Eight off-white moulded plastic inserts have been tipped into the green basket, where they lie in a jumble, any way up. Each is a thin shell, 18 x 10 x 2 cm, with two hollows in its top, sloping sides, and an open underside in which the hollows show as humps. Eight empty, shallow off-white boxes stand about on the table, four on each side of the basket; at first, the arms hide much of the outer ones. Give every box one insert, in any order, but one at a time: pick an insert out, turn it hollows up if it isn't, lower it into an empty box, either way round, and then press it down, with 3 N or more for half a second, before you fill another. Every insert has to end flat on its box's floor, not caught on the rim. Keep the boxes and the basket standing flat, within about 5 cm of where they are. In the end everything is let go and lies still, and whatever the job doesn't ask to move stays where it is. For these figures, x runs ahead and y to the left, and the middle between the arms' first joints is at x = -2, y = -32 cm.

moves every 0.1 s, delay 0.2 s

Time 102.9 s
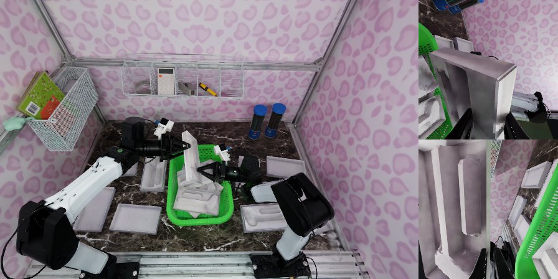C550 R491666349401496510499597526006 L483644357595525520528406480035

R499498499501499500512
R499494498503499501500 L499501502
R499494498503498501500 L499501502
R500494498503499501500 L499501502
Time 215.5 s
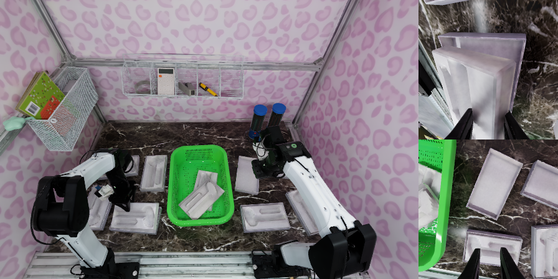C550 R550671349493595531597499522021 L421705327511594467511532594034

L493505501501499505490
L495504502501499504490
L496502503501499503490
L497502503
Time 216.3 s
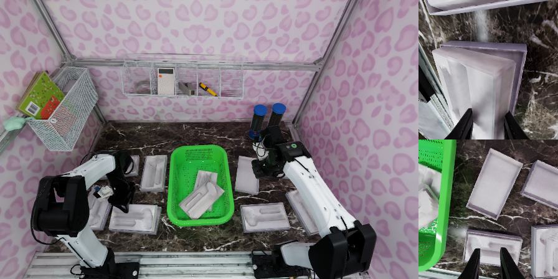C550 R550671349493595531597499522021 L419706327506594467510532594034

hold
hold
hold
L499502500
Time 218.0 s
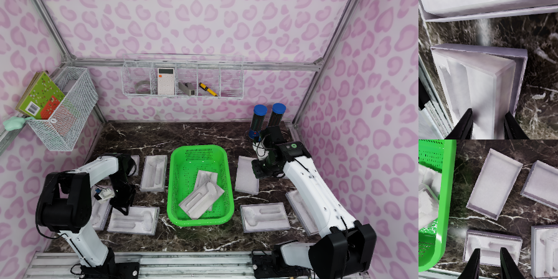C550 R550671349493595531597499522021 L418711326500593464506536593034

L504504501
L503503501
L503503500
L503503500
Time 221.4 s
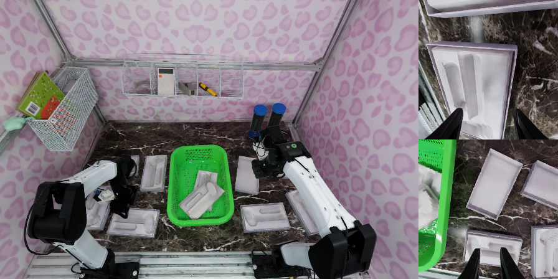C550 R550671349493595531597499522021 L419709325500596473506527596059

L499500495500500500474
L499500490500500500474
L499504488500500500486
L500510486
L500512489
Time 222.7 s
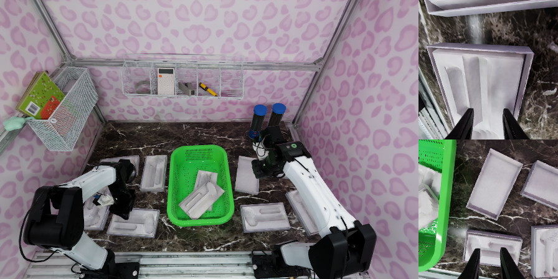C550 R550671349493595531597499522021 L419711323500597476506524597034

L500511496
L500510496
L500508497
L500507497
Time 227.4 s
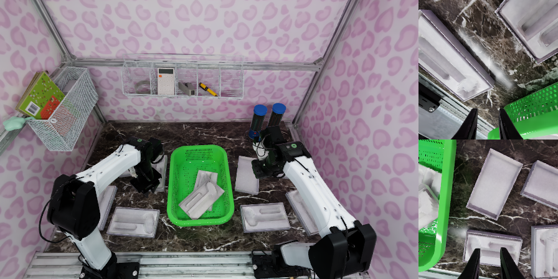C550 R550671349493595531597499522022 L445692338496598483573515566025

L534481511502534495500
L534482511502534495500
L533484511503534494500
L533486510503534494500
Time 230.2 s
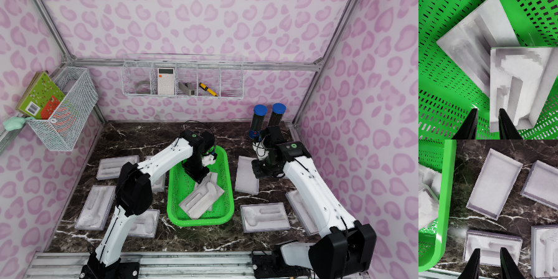C550 R550671349493595531597499522022 L489699354506599491572490431025

hold
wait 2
L501508497498500499500
L503516495497500498500
L503517495497500498500
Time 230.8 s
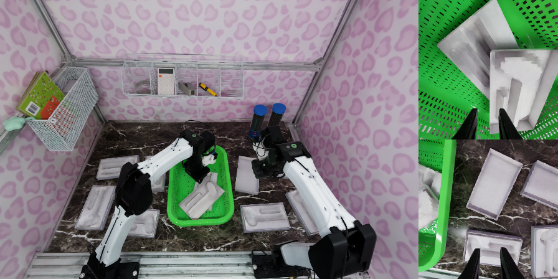C550 R550671349493595531597499522022 L490699355506599492572490431025

L503516496
L504514499499499498500
L503511499
L503509500
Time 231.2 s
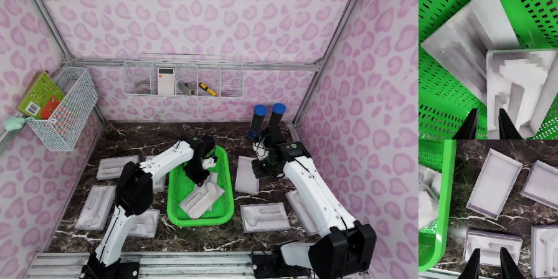C550 R550671349493595531597499522022 L490705353507599488571487431025

L502510499
L501512498499500499500
L501510498
L501510499
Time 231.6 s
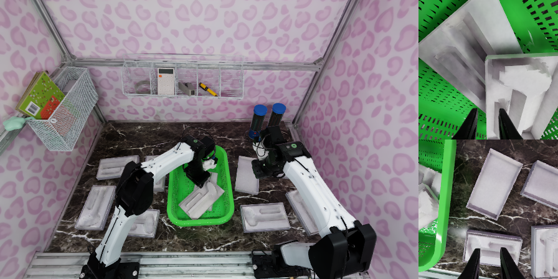C550 R550671349493595531597499522022 L491707353508599488571486431025

L501510500
L500510500
L499508499
L499506499
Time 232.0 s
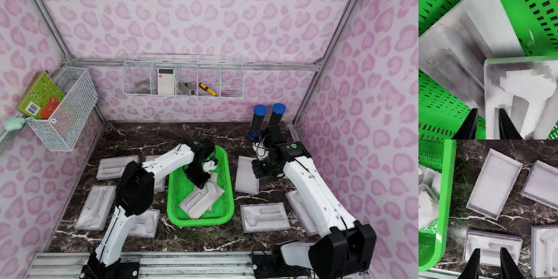C550 R550671349493595531597499522022 L491709353509599488571485431025

L498506498
L498505498
L498505498
L498504498
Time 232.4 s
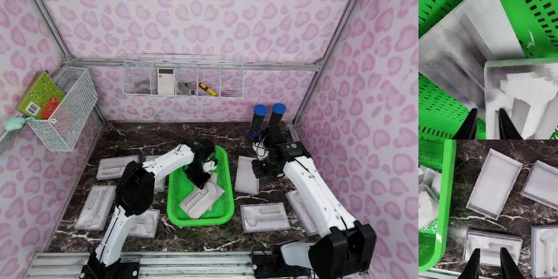C550 R550671349493595531597499522022 L491709353510599489571485431025

L499503499
L499503500
L499503500
L499502500
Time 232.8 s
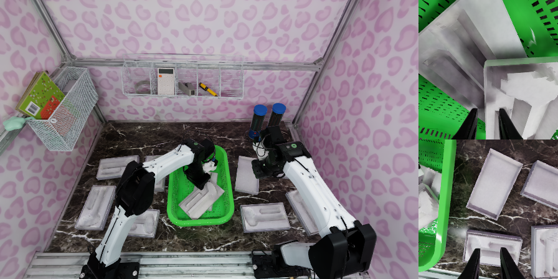C550 R550671349493595531597499522022 L491710353509599488571485431025

hold
hold
hold
L499500500501499500475
L500500500501499500475
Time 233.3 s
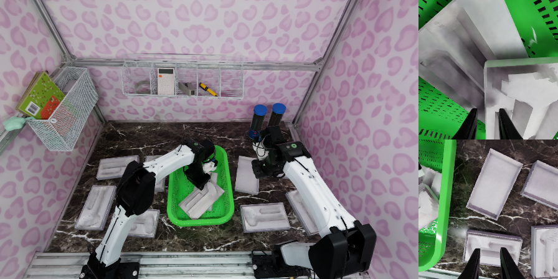C550 R550671349493595531597499522022 L491710352509599488571485431025

L500500500501499500491
hold
hold
hold
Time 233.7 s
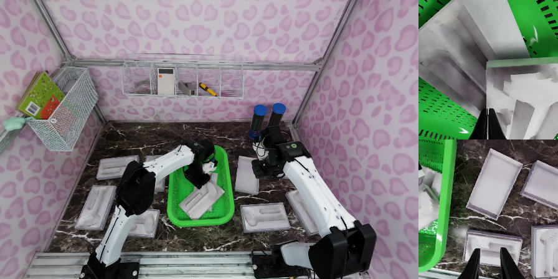C550 R550671349493595531597499522022 L491711352510599487571484432002

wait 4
R499499500500500501532 L499493502501499499498
R498498500500500502532 L499488503501499497498
R495496500499499504517 L498476504501498493498
R493495500499499505500 L499463505500497489498
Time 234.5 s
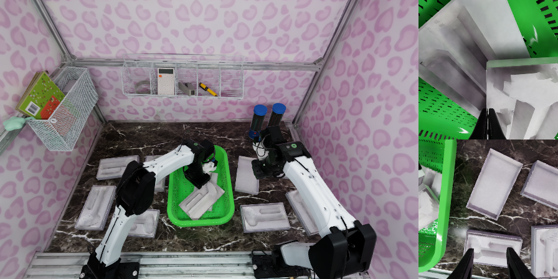C550 R550671349493595531597499522053 L491711352510599487571484432002

R490492501499499507500 L497445506500495483498
R488490501500499509500 L496428507501493478499
R485487501500498511500 L499418505502491472499
R484486500499498512500 L502418501501490469499
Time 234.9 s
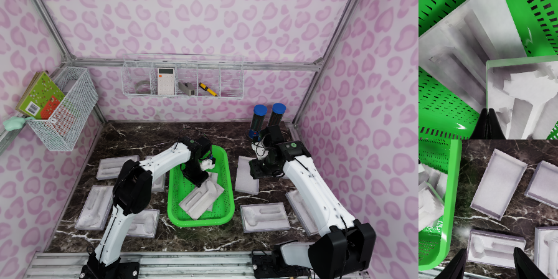C550 R548670349489595530597504524053 L490704354521597485573475436002

R482484501499498514500 L507431497499489467499
R480484501499498515500 L512442498499488465499
R477483500498498517500 L515451500499488464499
R475481499498497519500 L518452504501488463499
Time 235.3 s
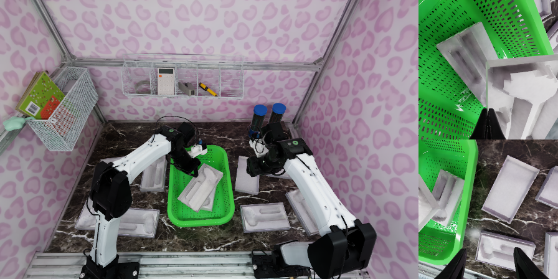C550 R543666350477593530595515527053 L488686354548587488570454445001

R473479500498497520500 L519451509503489463499
R472478500497497521500 L519451512505489463499
R471477500497497522500 L517452514505491465499
R471476500497496522500 L514454515506492467499
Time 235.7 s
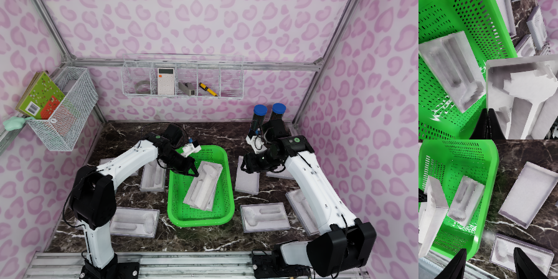C550 R536662350461588527590531530053 L491682353572569491561432458001

R471476500497496522500 L512453516507493469499
R471474501498496523500 L509453514507494470499
R471473502498496523500 L507451513508495472499
R471471503499496523500 L506449513508496473499
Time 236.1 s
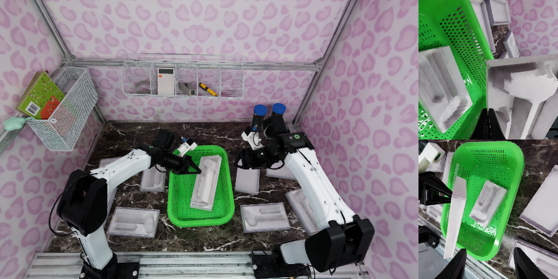C550 R528657350445580522582548531053 L493679355587550498547418467001

R471470504499495523500 L503449512509496475499
R471469504499495523500 L501450511509497476499
R471469503499494523500 L499450509509497477499
R471469503499494522500 L498450508510498478499
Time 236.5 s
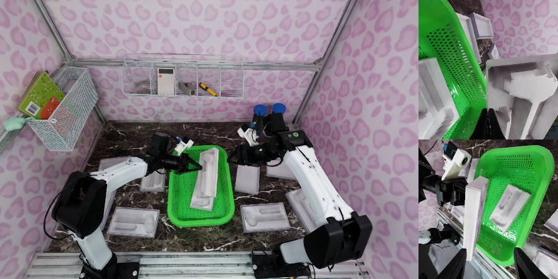C550 R521651350430569518570564532053 L493675357595533503532410471001

R473469503500494521500 L497451507510498479499
R474470502500494521500 L496452506510498479499
R476471502500494519500 L494454506509498480499
R478474501500494518500 L493458505509498481499
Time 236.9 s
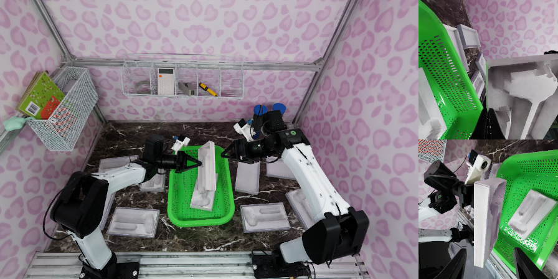C550 R515646351418555514557576532053 L493670360598516508518406472001

R480478501499494516500 L493463505508499483499
R482481501499494514500 L493468504507499484499
R484485500499494512500 L493471503506499486499
R486488499499495510500 L493472501506499488499
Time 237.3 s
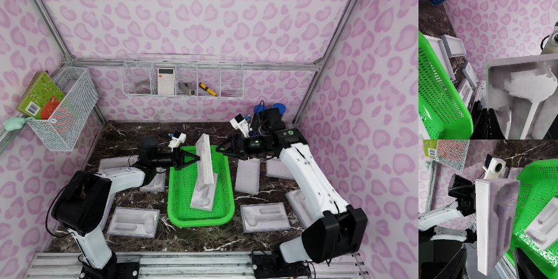C550 R509640352411544511545583534053 L491664361599502510505404471001

R488489498499495509500 L493474500507499490499
R490491498499496508500 L494477499507499491499
R493493498499497506500 L495481499506499493499
R495496499499497504500 L496485500506499495499
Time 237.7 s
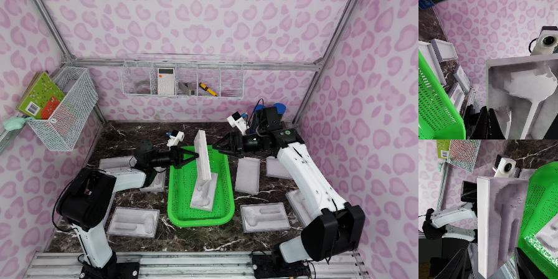C550 R507637353408537509538586534053 L490660362599493510497404471001

R496497498500497503500 L496486500506498497499
R496497498500497503500 L496487500506498497499
R497496498500498503500 L496488500505498497499
R497497498500498502500 L497488501505498498499
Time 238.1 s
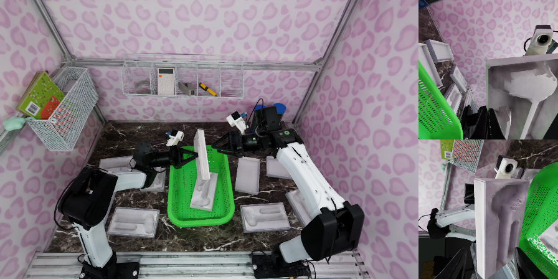C550 R506637353407536508536587534053 L490659361599491510495405470001

R498499499 L498490501504499498499
L498492501503499499499
L499493501
L499495501
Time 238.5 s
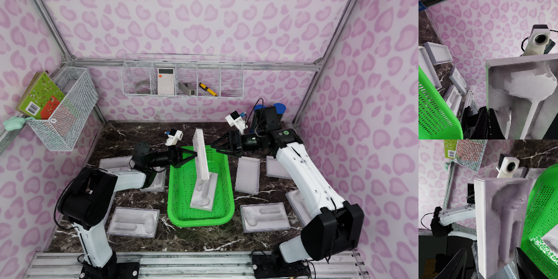C550 R505636352406534506534588534053 L489658361599489510493406467001

L500495500
L500495500
L500495500
L500496500
L500497500
hold
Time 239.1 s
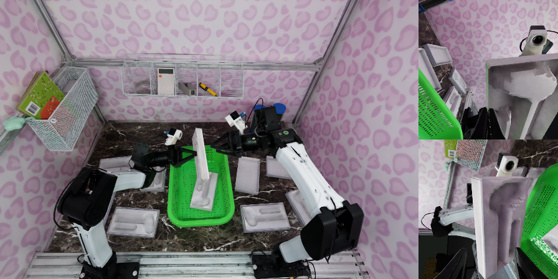C550 R505636352406534506534588534053 L489657361599489510493406467001

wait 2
R492503499501499499500
R485506497
R481509497502499498500
R488508501501501497500
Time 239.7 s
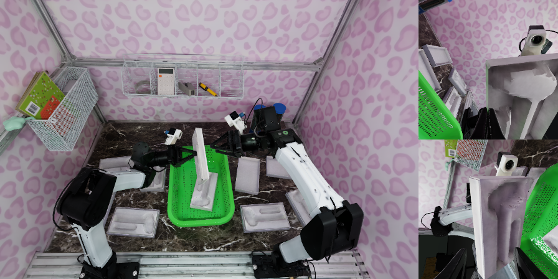C550 R503636351406534504533587536053 L489657361599489510493406466001

R491504504502503498500
R492503506502504499500
R491504506501503499500
R493504505501503499500
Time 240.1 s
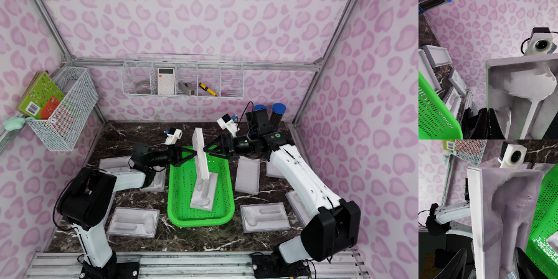C550 R498639350406535503533587537053 L489657361599489510493406466001

R493502506501504499500
R493502507501504500500
R492502507501505500500
R494501507501504500500
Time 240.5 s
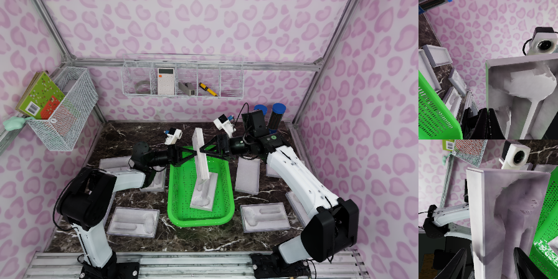C550 R496639350406535503533587537053 L489657362599489510493406466001

R497500506501504500500
R500499506501504500500
R501500505500503499500
R501500504
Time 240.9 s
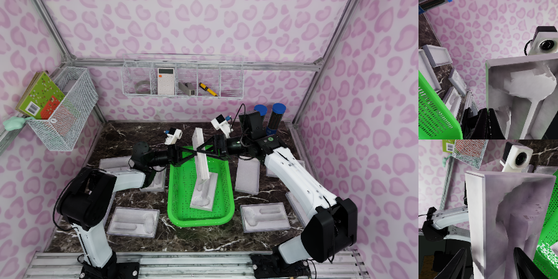C550 R494640351406534505533587537053 L489657362599489510493406466001

R501500504
R501500503
R501499502
hold
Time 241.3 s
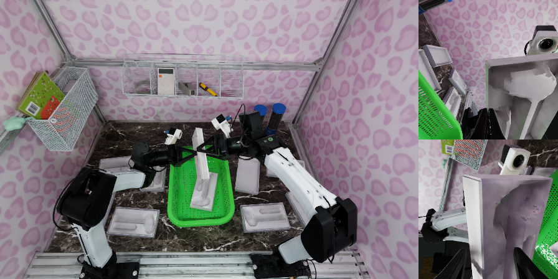C550 R494640352406535506534587536053 L489657362599489510493406466001

hold
hold
hold
hold
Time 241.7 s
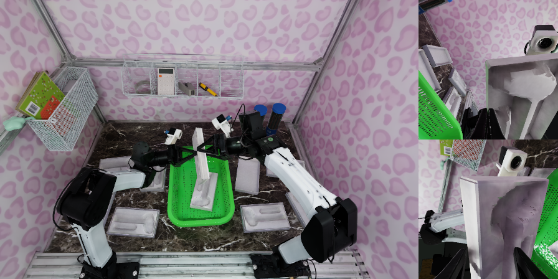C550 R494640352407535507535586536053 L489657362599489510493406466001

hold
hold
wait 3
R500500500501500500460
R500500500501500501460
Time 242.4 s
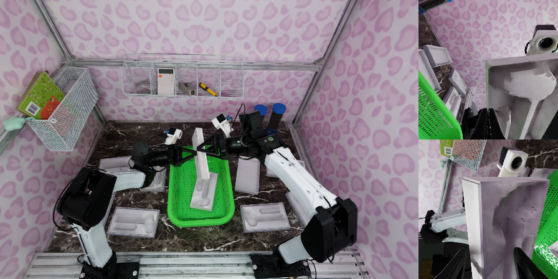C550 R494640352407535507535587536053 L489657362599489510493406466001

R500500500501500501465
R500500500501500501467
R499500500500500501467
R499500500500500501467
